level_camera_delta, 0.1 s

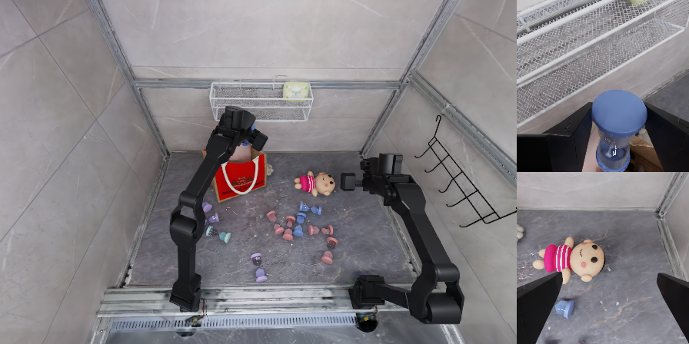R 389 614 479, 2 67 74, 100 -1 -1, 86. L -26 532 666, 31 40 86, 85 28 -44, 40. Camera 885, 1 77 64, 100 -2 0

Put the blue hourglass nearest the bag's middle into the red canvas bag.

R500500500500500500500 L496504502499499499494
